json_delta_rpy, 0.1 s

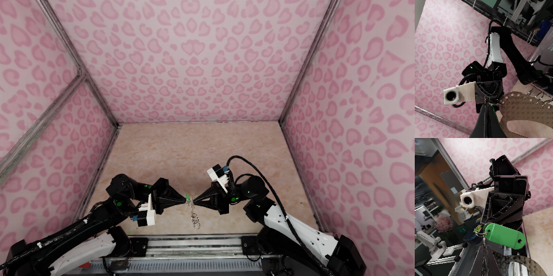R 83 -29 317, -24 96 13, 80 27 -54, 1. L 83 21 330, -25 -96 12, -50 2 -87, 1. Camera -118 -65 885, 64 0 -77, -1 -100 -1

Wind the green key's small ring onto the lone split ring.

{"right": {"grip": 0.00}, "left": {"position": {"x": -1.0, "y": 0.0, "z": 2.3}, "rotation": {"roll": -0.7, "pitch": -0.3, "yaw": 0.0}, "grip": 0.00}}
